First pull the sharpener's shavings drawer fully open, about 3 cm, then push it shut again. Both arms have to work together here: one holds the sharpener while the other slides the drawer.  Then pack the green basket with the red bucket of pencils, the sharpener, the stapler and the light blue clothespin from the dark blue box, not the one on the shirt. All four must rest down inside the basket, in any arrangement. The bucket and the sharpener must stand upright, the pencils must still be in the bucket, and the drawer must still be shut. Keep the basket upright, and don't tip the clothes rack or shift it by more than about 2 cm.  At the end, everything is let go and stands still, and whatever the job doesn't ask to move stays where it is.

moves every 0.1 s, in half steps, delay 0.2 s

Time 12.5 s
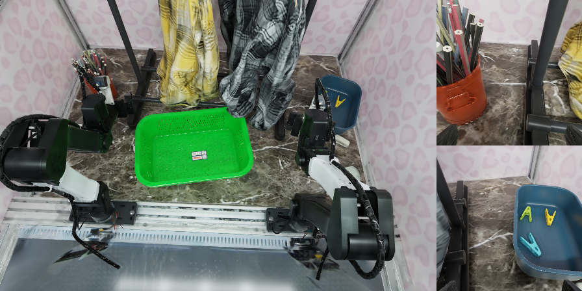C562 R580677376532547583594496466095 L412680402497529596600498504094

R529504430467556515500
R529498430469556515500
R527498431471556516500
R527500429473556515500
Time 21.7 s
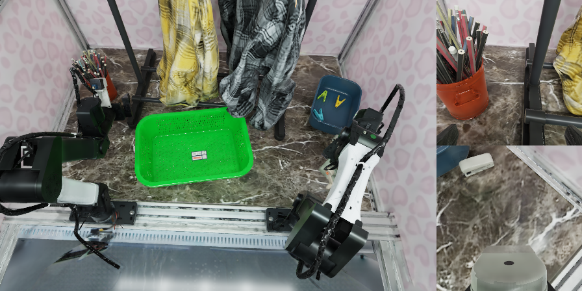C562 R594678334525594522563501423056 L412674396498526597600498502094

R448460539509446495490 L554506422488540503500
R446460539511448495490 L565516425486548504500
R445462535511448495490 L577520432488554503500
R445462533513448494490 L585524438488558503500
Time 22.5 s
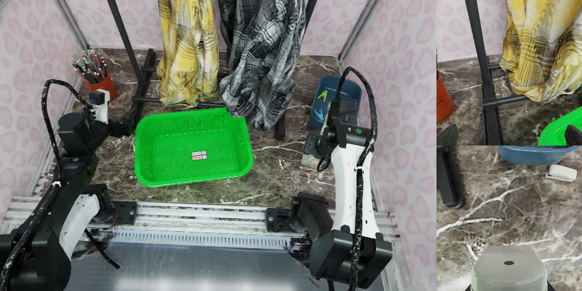C562 R578673342513593534594500465056 L426664376531521593595501468094

R437466519518446499490 L599498443501564498500
R436468517521446501490 L597492445503564497500
R433470514521446503490 L596490448505562497500
R430472510524446504490 L593488452507560496500
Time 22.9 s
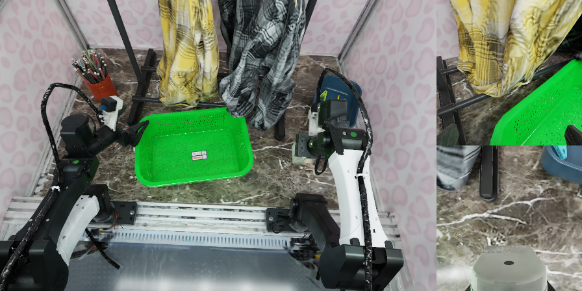C562 R567671344501591541600501495056 L441665368560521577579499439094

R427478507522446505490 L593480459511560495495
R426482503520444507490 L592474463514560492495
R426482503521446509490 L591470468516558492495
R426480503521446509490 L592462471520558489500
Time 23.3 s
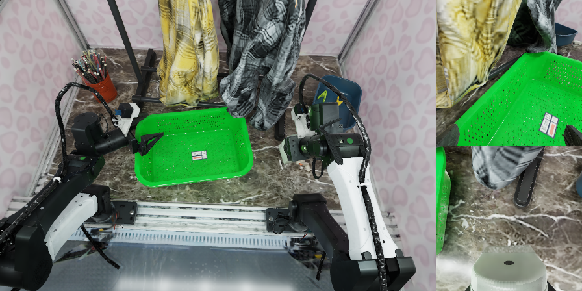C562 R557669343489588546598501522056 L455667360580522556558495419091

R424480504522444511490 L592458473522558488500
R422480504522444513490 L591458476523558486500
R422480502523444515490 L591460476521558484495
R419476501523444517490 L590462474521558484495
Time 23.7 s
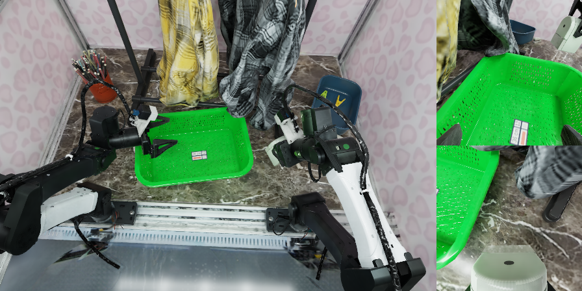C562 R547669342474585546588502547056 L469669355593520530532492406088

R418474501521442517490 L590462474520558482494
R418472501520444520490 L588468472518558483500
R436474502517458516490 L560472478515542486500
R440478501515460517490 L552476478511538487500
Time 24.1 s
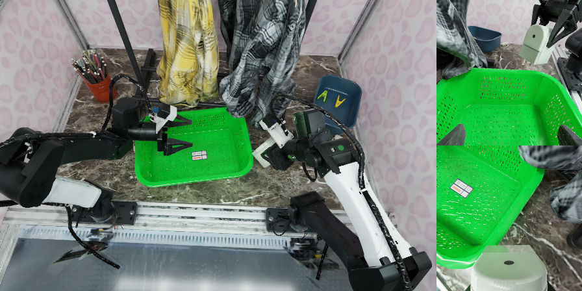C562 R539669340461582542575502566056 L482668353599516506508493401082

R444476500514462515490 L546478477510536489500
R444478500514462515490 L550484478508536490500
R452478500512470513490 L537490482506530492500
R459476501512474515490 L528492482504526493495
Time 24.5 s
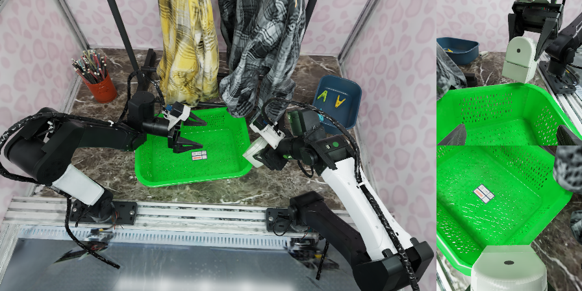C562 R531668339449578535560503580056 L493666350598511485486496401080

R461476500510476514490 L525492485505522495495
R463478500510478514490 L525492485505522495500
R465480499509478512490 L523494486503520495500
R467478499510480514490 L519498487501518496500
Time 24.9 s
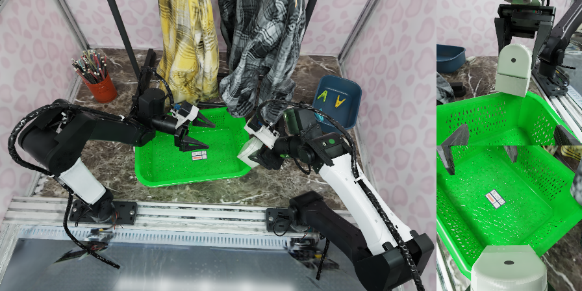C562 R527668339444576531551503586056 L498665348596509475475498403076

R467478499508482514490 L519500487499518498500
R467480499507482512490 L520498489501518498500
R470480498507484512490 L516496490501516498500
R475480498507486511490 L510500489499512498500
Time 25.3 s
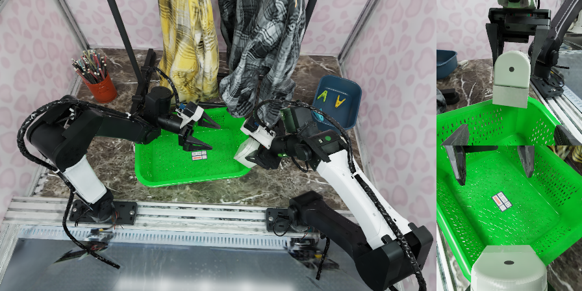C562 R525668339441576528546503589056 L501665347595508469469499405076

R479478499507490511490 L504504491498510499500
R481480499507490511490 L502504491498508499500
R482480501507492511490 L502500493498506499500
R482480501505492511490 L502498493499506498500
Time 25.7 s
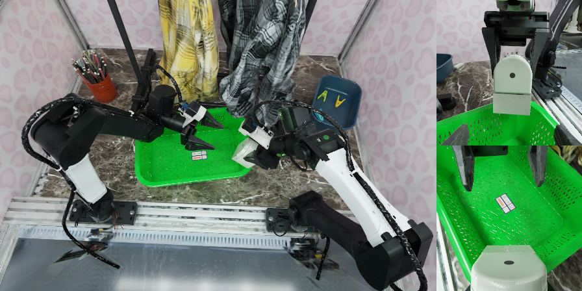C562 R523669339439575526543503590056 L502665347594507466466499406076

R485482500505494509490 L503498495
R489486499504496507490
R494490500
R498492501
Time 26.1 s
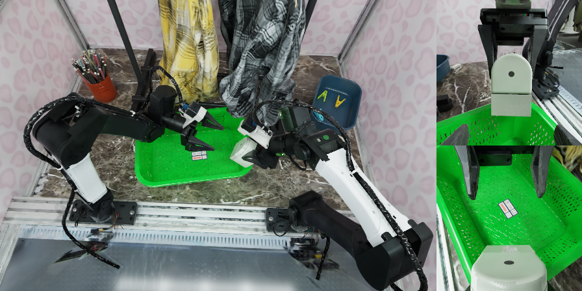C562 R522667339437573526541503591056 L503665346593507464464499407076

R501496502
hold
hold
hold
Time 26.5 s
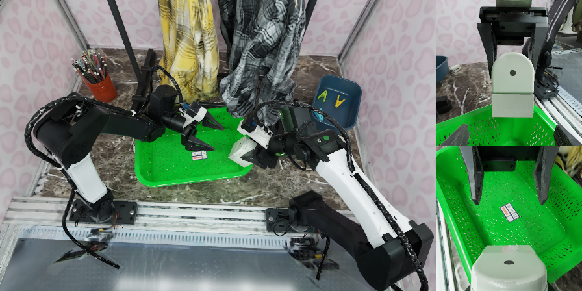C562 R521666338435571526539503592056 L503665346593506463463499407076

L516508492
L533516483
L544524478
L545524484
L542520493504492499500
L537514498504492499500
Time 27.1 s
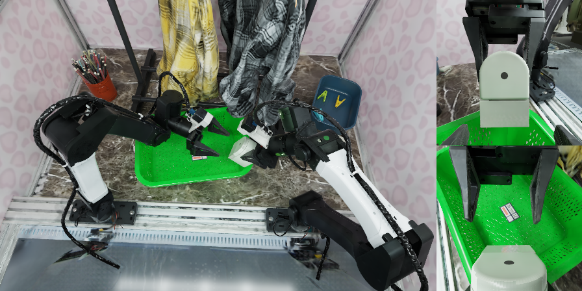C562 R521666338435571526539503592056 L507668342591506459459498409076

L534510503504492499500
L532508504504492499500
L522506506504492499500
L513504509502492499500
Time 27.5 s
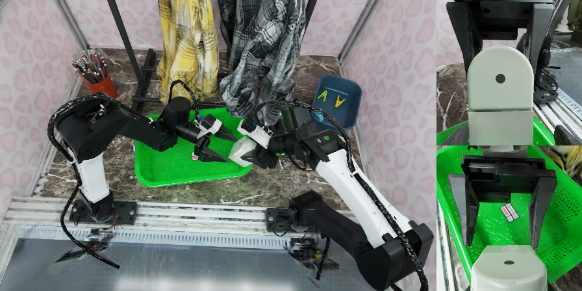C562 R521666338435571526539503592056 L512671339591507459459498409076

L505502511502492499500
L503500512502492499500
L503502510502492499495
L503504510502494501495
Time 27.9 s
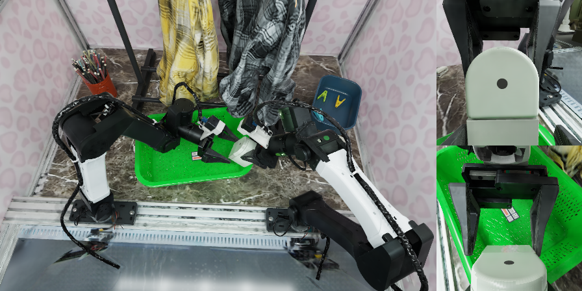C562 R521666338435571526539503592056 L515671339591506460460499409076

L500504508501494502492
L499504504501496502492
L499504502501498502492
L498504501500500500492
